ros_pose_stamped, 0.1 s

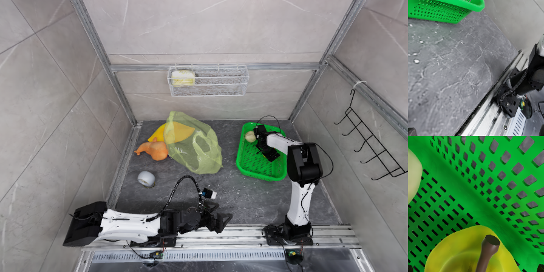R 437 -320 38, 24 -47 -85, -88 -47 1, 90. L 77 -1 144, 35 -87 -33, -63 -49 61, 93. Camera -123 76 883, 64 0 -77, -1 -100 0
right_pose: {position: {x: 0.4366, y: -0.3203, z: 0.0383}, orientation: {x: 0.827, y: -0.492, z: 0.230, w: 0.145}}
right_gripper: {position: 0.0899}
left_pose: {position: {x: 0.0770, y: -0.0012, z: 0.1438}, orientation: {x: 0.792, y: -0.198, z: 0.339, w: 0.467}}
left_gripper: {position: 0.0927}

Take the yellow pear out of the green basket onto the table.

right_pose: {position: {x: 0.4367, y: -0.3199, z: 0.0381}, orientation: {x: 0.827, y: -0.492, z: 0.230, w: 0.145}}
right_gripper: {position: 0.0900}
left_pose: {position: {x: 0.0771, y: -0.0011, z: 0.1439}, orientation: {x: 0.792, y: -0.198, z: 0.339, w: 0.467}}
left_gripper: {position: 0.0934}
